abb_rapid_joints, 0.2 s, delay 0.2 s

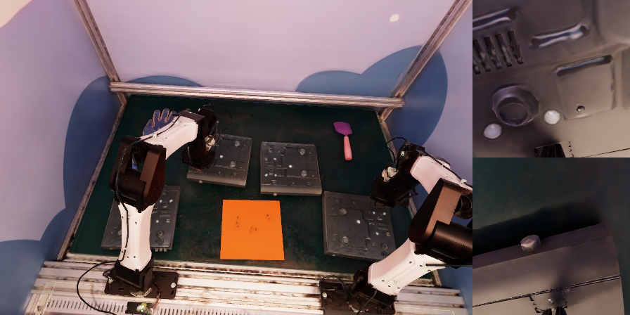R joints -20 101 66 -57 -1 -2, 279 -417 57, -2 1 -100, -35 -94 -1, 4. L joints -16 121 93 -62 0 0, 377 185 47, -2 0 -100, -30 -95 0, 4. Camera -92 43 851, 55 2 -84, 6 -100 2
T_ROB_R: MoveAbsJ [-20.2,101.0,66.3,-56.8,-0.8,-1.7], vmax, fine, tool0;
T_ROB_R: g_MoveTo 4.0;
T_ROB_L: MoveAbsJ [-15.7,121.3,92.5,-61.9,0.1,0.2], vmax, fine, tool0;
T_ROB_L: g_MoveTo 4.0;

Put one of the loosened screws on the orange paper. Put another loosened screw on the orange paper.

T_ROB_R: MoveAbsJ [-12.9,92.7,63.0,-60.7,-0.4,-3.9], vmax, fine, tool0;
T_ROB_R: g_MoveTo 0.0;
T_ROB_L: MoveAbsJ [-15.7,121.5,91.4,-61.1,0.1,-0.3], vmax, fine, tool0;
T_ROB_L: g_MoveTo 0.0;
